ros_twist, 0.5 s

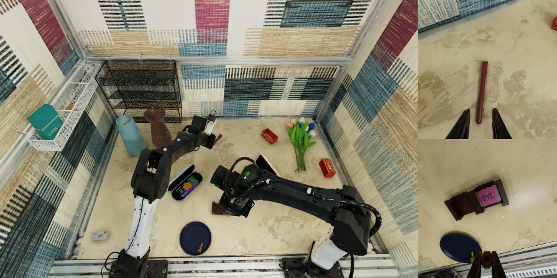R 176 -27 114, 5 11 -99, -47 -88 -12, 12. L 550 41 71, 58 -41 -71, -52 -85 6, 25. Camera -108 54 875, 63 0 -77, -1 -100 -1

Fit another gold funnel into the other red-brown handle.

right_twist: {linear: {x: 0.000, y: 0.000, z: 0.000}, angular: {x: 0.00, y: 0.00, z: 0.00}}
right_gripper: {position: 0.000}
left_twist: {linear: {x: 0.006, y: -0.006, z: -0.010}, angular: {x: 0.04, y: -0.03, z: -0.06}}
left_gripper: {position: 0.026}
